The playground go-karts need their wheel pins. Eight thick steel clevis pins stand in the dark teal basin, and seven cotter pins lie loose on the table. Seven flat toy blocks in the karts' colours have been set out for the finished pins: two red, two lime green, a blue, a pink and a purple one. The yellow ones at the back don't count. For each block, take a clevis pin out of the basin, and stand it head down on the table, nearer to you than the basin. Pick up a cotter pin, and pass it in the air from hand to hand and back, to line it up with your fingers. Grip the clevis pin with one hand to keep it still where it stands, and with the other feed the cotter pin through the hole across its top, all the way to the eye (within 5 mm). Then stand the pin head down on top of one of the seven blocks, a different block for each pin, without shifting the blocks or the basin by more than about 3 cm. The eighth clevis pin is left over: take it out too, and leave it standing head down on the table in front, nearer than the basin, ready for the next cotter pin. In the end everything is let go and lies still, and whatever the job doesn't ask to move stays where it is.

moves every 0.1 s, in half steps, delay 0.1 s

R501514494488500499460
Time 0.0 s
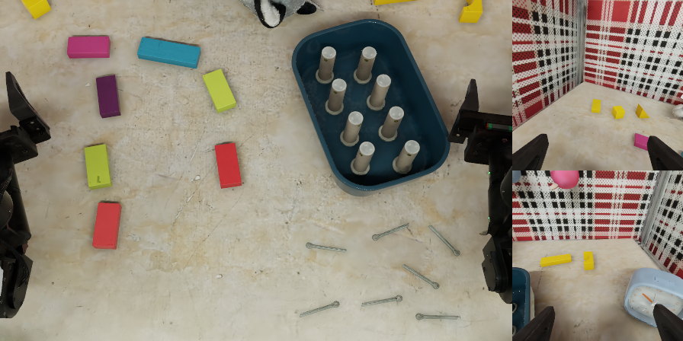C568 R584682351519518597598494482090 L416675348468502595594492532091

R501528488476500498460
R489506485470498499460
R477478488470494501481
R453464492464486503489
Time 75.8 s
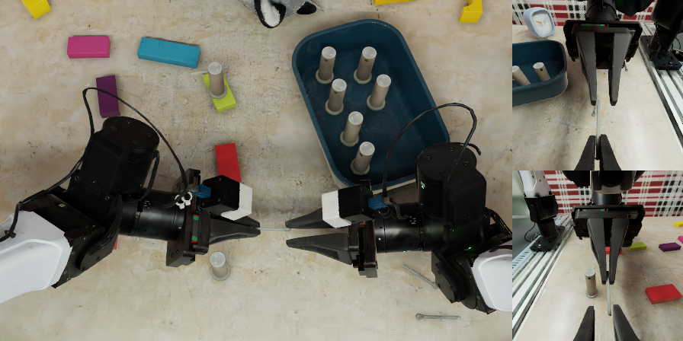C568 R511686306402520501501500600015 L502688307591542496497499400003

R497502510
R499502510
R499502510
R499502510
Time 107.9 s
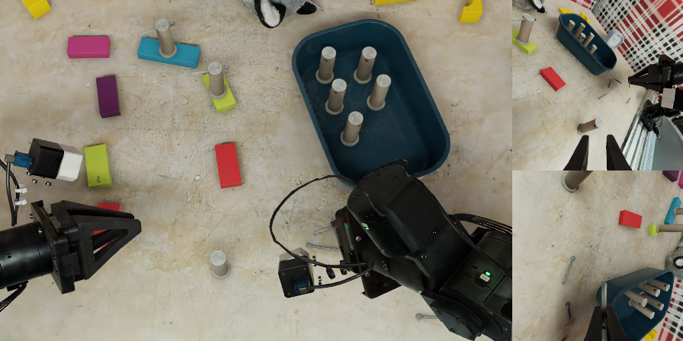C568 R524684308462580547472442576003 L471675304587534535549438439015

R388450529549462512498 L610492497505484486500
R395454515539470513498 L592504514501482492500
R414456501529480514498 L554504540501476494500
R431454496521486514498 L532496547505478494500
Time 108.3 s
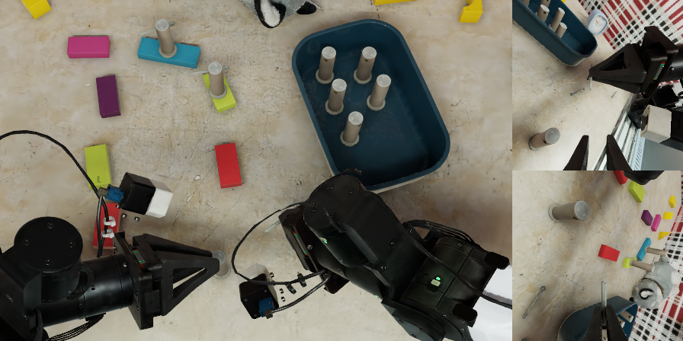C568 R510684310452572550457431558003 L491680295589536528545435439015

R452446502517494517498 L514476543509482489500
R465448509513498517498 L509462533515486487500
R473450514511500515498 L504462526513490489500
R475452512511500515498 L504466522513490491500
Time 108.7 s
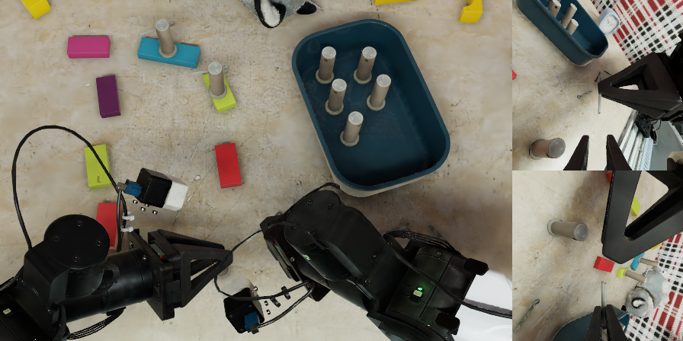C568 R506683308449570550454429553003 L493683299587538532549435443015

R475454512511500515498 L504470520511492491500
R477456510509500513498 L503470518509492491500
R479460510509500513498 L503474514509494493500
R486470505507500509498 L501482510506496496500
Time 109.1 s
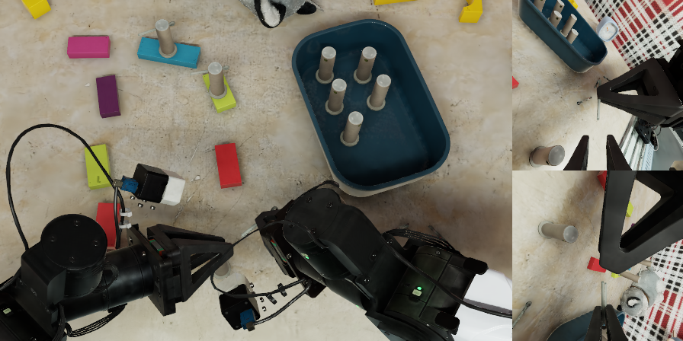C568 R504680309447567552457426551003 L493681300587535535549435442015

R494484502502500506498 L500490504
R500492500 L500494500
R502494500
R502494500
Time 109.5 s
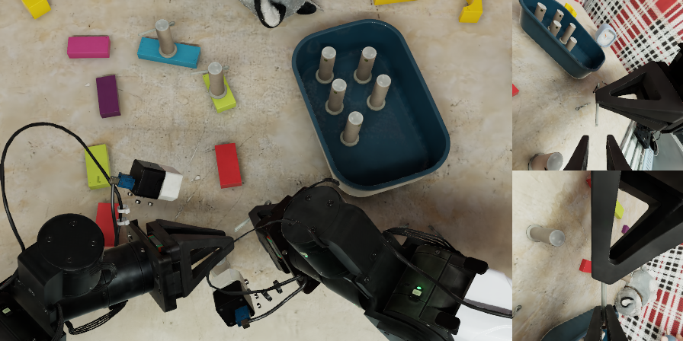C568 R502678310445564553459424550003 L494679301587533537549436441015

R502496500
L500504498
L500504498
L500504498
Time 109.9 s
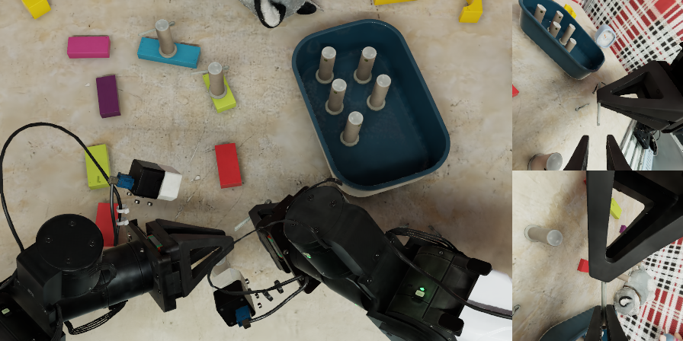C568 R502677310445564554459423549003 L494678301587532537549436441015

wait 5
L506498505500500500500
L511492511502500498500
L522494518
L530496524500500500500
L528496522
L522494520
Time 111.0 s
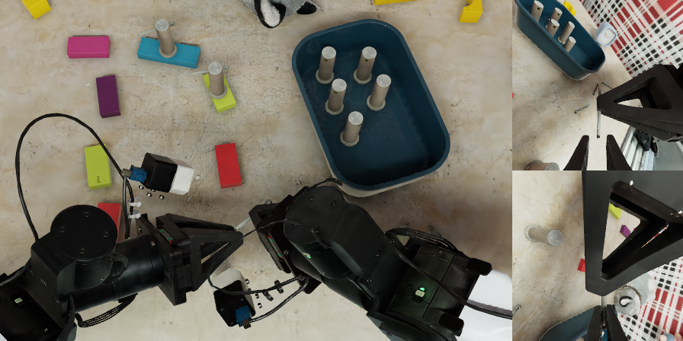C568 R502677310445564554459423549003 L497679303587534536549435442015

L511492513
L507494507
L504492506
L504494506
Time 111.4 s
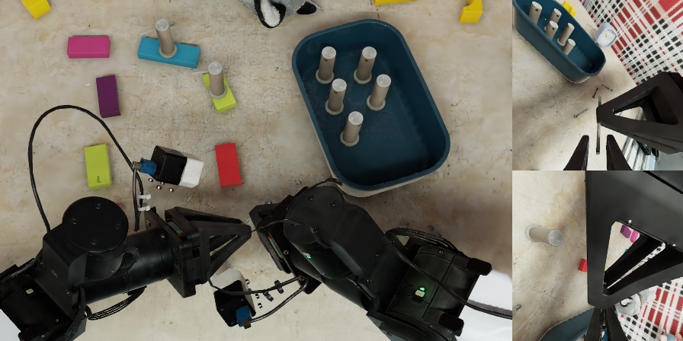C568 R502677310445564553459423549003 L498679305587534536549436442015

L504494506
L502496504
L502496504
hold
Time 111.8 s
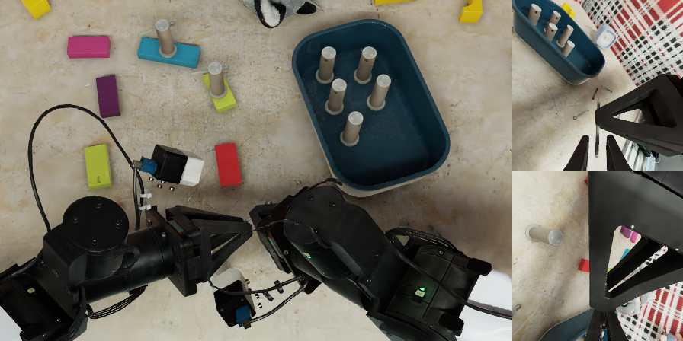C568 R502677310445564553459423549003 L499679305587533536549436441015

hold
hold
L500500500500500500485
L500502500500500500485
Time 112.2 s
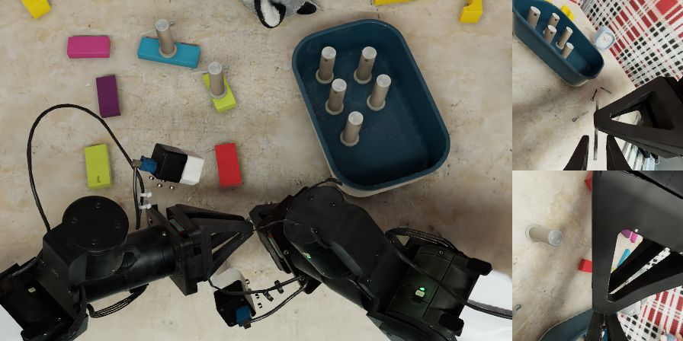C568 R502677310445564553459423549003 L499678306587533537549436441010

hold
hold
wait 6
R498500500500500500514
R498500500500500500514
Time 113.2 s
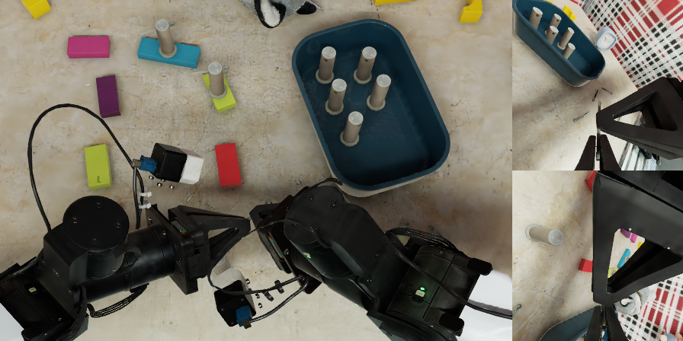C568 R503677310445564553459423550004 L499678306587533537549436441003

R498500500500500500511
L498504498
L498506496
L498506496
